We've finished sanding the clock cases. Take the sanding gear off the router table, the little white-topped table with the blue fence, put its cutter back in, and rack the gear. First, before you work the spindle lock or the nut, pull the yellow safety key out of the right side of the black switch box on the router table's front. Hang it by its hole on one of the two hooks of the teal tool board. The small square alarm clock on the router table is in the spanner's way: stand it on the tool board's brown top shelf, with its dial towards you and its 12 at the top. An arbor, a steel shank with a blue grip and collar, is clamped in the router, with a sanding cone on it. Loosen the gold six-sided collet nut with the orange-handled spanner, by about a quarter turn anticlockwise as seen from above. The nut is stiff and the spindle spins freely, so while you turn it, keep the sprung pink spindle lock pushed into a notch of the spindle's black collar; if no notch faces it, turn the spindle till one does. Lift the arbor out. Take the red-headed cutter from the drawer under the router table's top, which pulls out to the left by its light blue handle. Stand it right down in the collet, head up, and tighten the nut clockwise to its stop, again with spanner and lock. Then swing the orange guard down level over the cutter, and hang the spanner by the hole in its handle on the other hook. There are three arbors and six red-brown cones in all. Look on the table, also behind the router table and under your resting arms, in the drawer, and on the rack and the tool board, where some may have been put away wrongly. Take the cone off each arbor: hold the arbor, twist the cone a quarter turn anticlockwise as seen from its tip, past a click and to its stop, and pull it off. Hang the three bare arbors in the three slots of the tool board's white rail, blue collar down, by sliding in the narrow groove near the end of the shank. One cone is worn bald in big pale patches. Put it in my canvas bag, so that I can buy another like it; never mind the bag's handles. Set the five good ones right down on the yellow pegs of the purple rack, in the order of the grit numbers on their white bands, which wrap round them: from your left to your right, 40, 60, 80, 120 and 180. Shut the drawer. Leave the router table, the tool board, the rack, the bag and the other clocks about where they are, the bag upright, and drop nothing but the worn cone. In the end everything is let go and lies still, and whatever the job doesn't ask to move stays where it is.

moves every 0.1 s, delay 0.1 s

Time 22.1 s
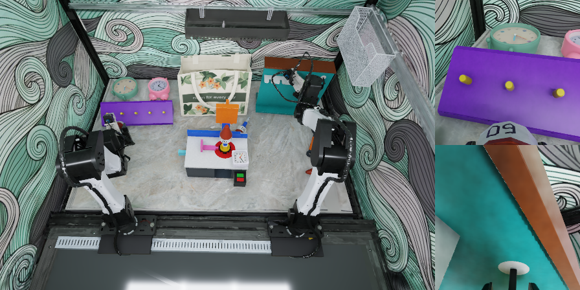C560 R600683438535523591547412504026 L399714398478528593597500523045

hold
R500500500500500500525 L499502505498500500490
R500500500500499500525 L498504510496500499490
R500500500500499500521 L496498521
L493490532500501500490
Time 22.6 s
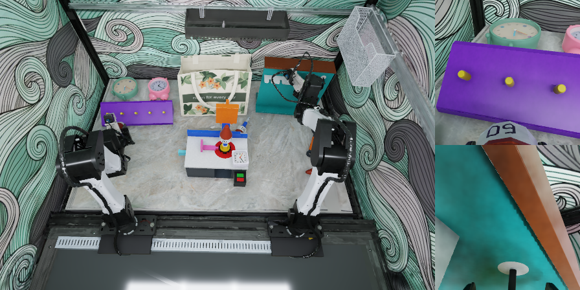C560 R600683438535523591547412504050 L398715399478531593597500523045

L493488534
L494491531
R491498485501499500500 L495497524502500501490
R483496471501499501500 L495500520504500501490
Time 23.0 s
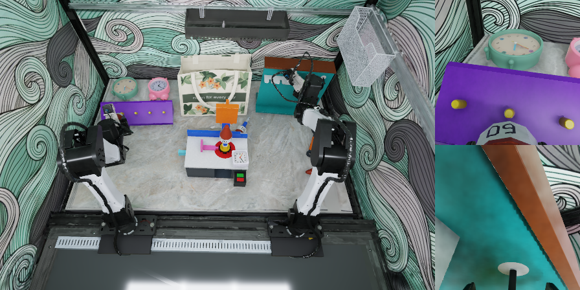C560 R600683438535523591547412504050 L396712409478530593597500523045

R479505455498500504500 L496506517504500501490
R477507449496501507500 L496504518505500501490
R470510444491504518500 L496498518506500501490
R467516440486507527500 L496494517507500502490
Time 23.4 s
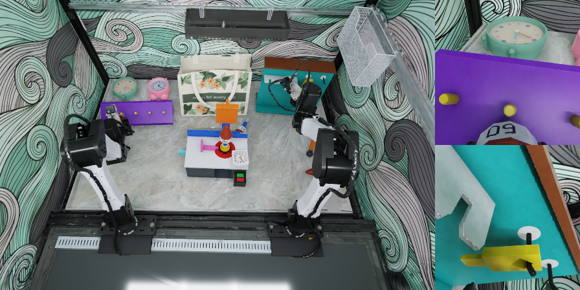C560 R594685426532526591550414507050 L395719412478533592597500523045

R459514433484509533507 L497490513507500502490
R454516428482510536507 L498488511506500501490
R450515425481510536510 L498486509506500501490
R449512425480510536507 L498485509506500501490
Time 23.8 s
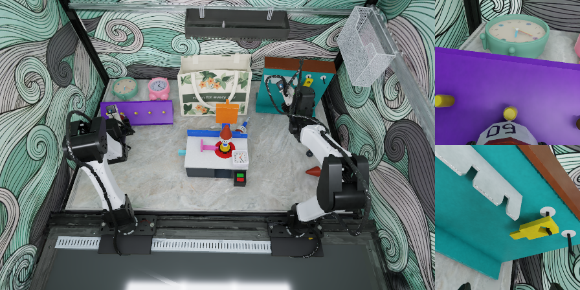C560 R579681410524542587573433512057 L395721414478532592597500523045

R449511424478510534509 L498486508506500501490
R449508423478510533506 L498486508505500501490
R449507421476510531509 L498488507505500501490
R450510418473509529506 L499493504
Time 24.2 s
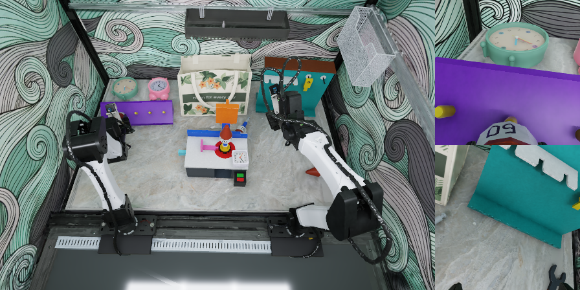C560 R560678390508561579591464518069 L395719415478529593597500523045

R452511418470510525509 L500497501
R455513418468511521506
R459512420468513516500
R462511423468515512500 L500502499
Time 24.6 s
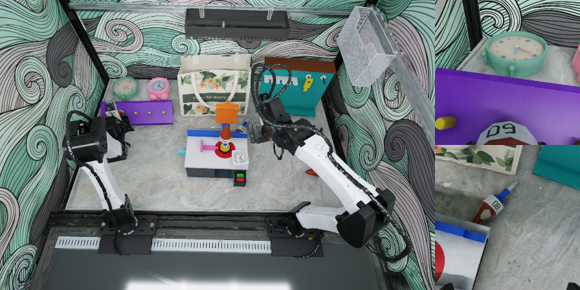C560 R539676369491578563597494522079 L394717416478527594597500523045

R470515435470519505500
R477517445472521499500
R490519464479520494500
R499518478486517492500
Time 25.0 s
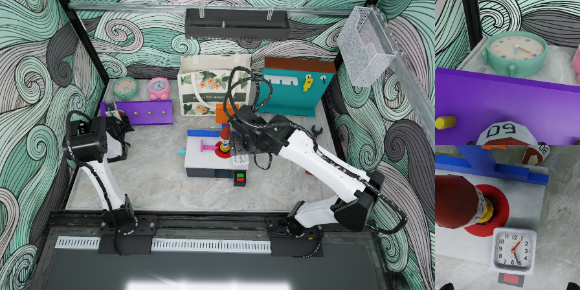C560 R523678352489590542599507512079 L394717416478527594597500523045

R509512487492512492500
R512506490495508493500
R513502492497505494500
R513502492498503494500
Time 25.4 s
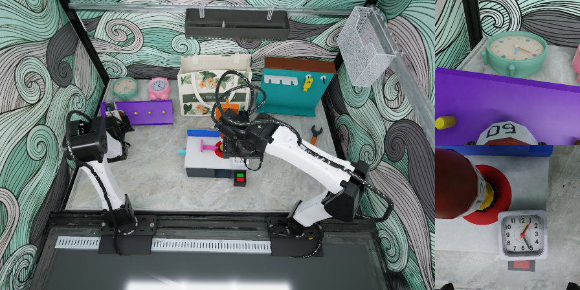C560 R521681349495594535600505501079 L394717416478527594597500523045

R513502493498502494500
R513503493498501494500
R511502494499500494500
R509501496500500496500
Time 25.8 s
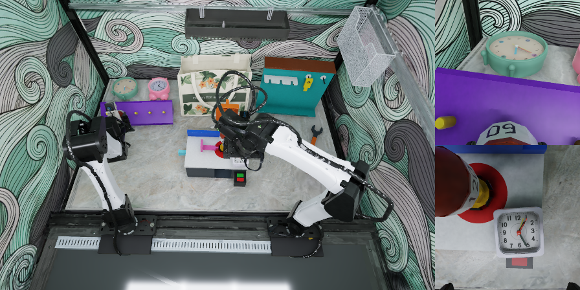C560 R522681349497594534600504499079 L394717416478527594597500523045

R506501498
R504501499
R502501499
hold
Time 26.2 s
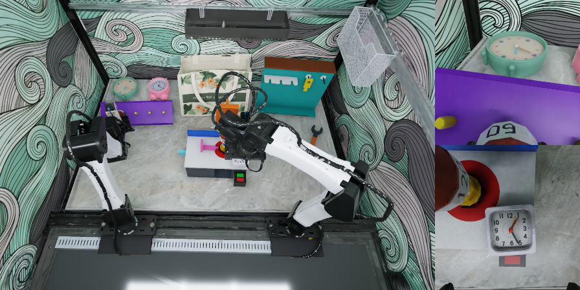C560 R524682348500594534600500499079 L394717416478527594597500523045

hold
hold
hold
hold
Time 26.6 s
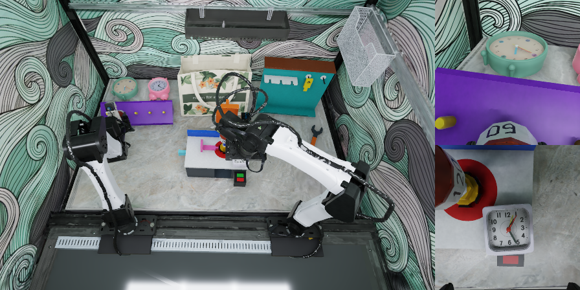C560 R524682348500594534600500499079 L394717416478527594597500523045

hold
hold
R498512509501498501500 L500501501
R496525518502495502500 L500502502
R496540524501494502500 L500503502
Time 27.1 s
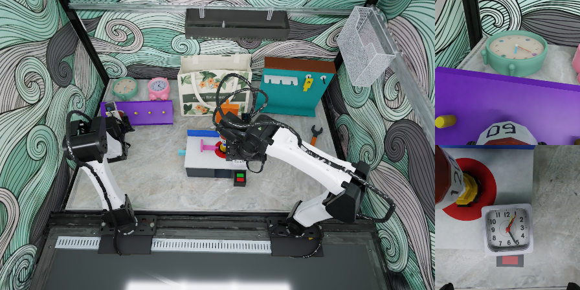C560 R525684348501594534600500499079 L394717416478527594597500523045

R494546528501494502500 L499503503
R492540524501494503500 L499501504
R490534520501495503500 L499499505
R490527517501496503500 L499496506
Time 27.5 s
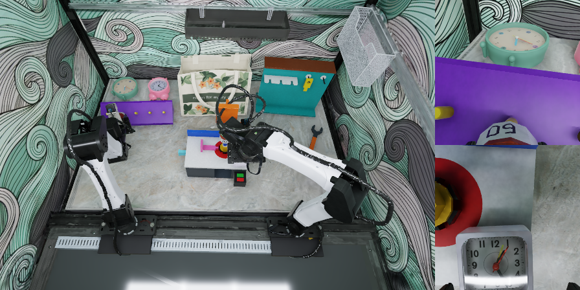C560 R527698353502594534600498502079 L394720415478530593597500523045

R491524514500497503500 L499494507
R493522511 L499492507503500501490
R495521509498498501500 L499490508504500501490
R494512506 L498489507504500501490
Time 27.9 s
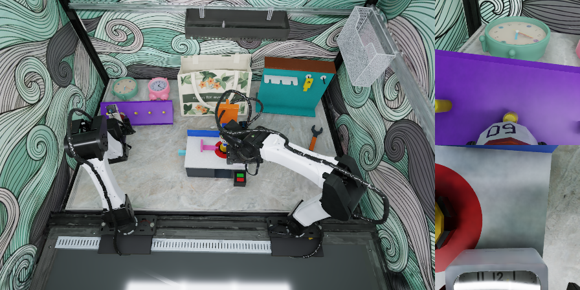C560 R526705356500594535600499503079 L395722415478531592597500523045

R491503504498499502500 L499490507504500501490
R492500502 L499490507504500501490
R493500502 L499491506503500501490
R494500503 L499494504
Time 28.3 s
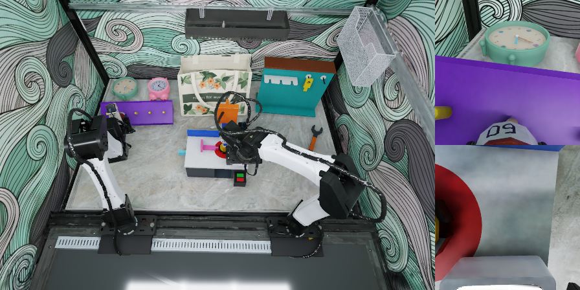C560 R526706357500594534600499504079 L394721416478529593597500523045

R494500503 L500497502
R494500503
R494500503
R494499504
